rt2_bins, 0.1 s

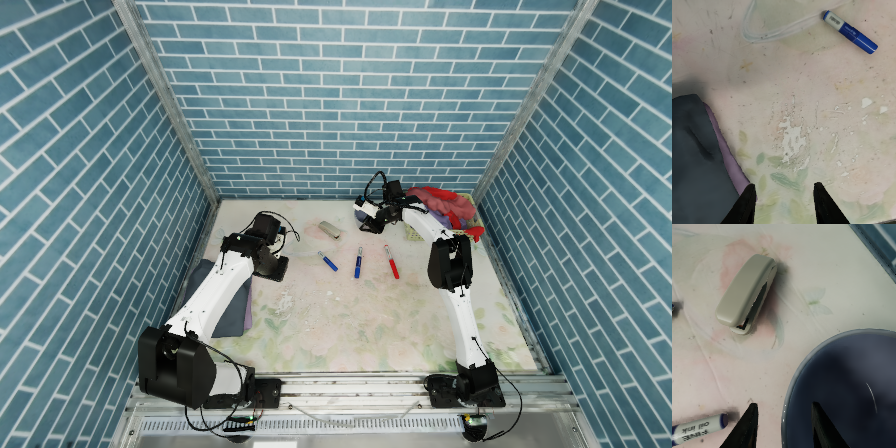R 553 -59 74, 27 59 -76, 91 -42 0, 37. L 289 231 175, 31 -8 -95, -25 -97 0, 42. Camera -125 69 895, 64 -2 -77, -1 -100 2

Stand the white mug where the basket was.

0 112 116 135 122 138 113 152 128 128 128 128 128 128 139
